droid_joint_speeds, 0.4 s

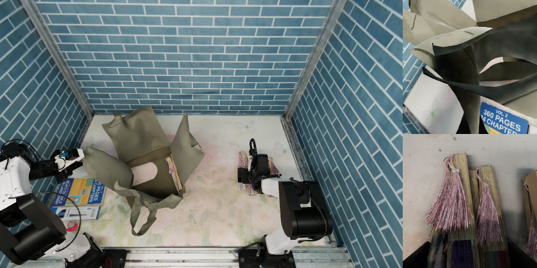R joints 2 90 33 7 0 0, 355 -294 15, 62 2 -78, 3 -100 0, 85. L joints 41 83 71 -73 55 112, 282 364 218, 57 -59 -57, -82 -42 -38, 5. Camera -132 -58 880, 64 -1 -77, -1 -100 1

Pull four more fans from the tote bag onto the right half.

[0.00, -0.01, 0.00, -0.01, -0.02, -0.02, 0.00, 0.00, 0.00, 0.00, 0.00, 0.00, 0.00, 0.97]
